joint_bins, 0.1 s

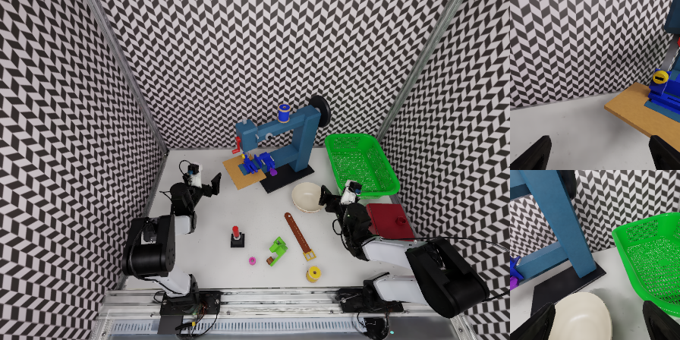R joints 20 76 15 53 17 18, 354 -231 162, 99 3 -15, -1 -97 -26, 90. L joints 4 92 31 57 24 -1, 431 267 185, 94 -34 -7, -34 -94 5, 90. Camera -120 72 884, 63 1 -78, -1 -100 -2

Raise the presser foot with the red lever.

134 130 130 126 130 137 255 130 130 133 125 140 128 142
